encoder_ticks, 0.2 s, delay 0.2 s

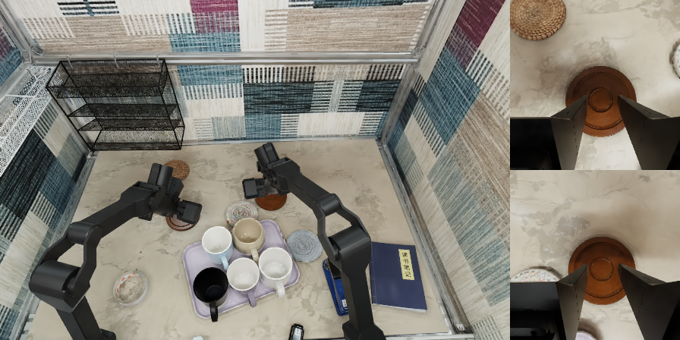R joints 23 124 96 -35 7 13, 484 -118 57, 47 6 -88, 14 -99 1, 37. L joints -16 107 71 -26 2 4, 422 176 54, 44 -17 -88, -35 -94 0, 36. Camera -101 -60 883, 63 -1 -78, -4 -100 -2
2313,3453,3140,1644,2132,2202,37,1866,3261,2853,1749,2073,2091,36

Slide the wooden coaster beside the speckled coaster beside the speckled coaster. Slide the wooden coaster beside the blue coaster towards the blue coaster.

2307,3490,3103,1718,2126,2195,36,1865,3308,2819,1831,2068,2089,36
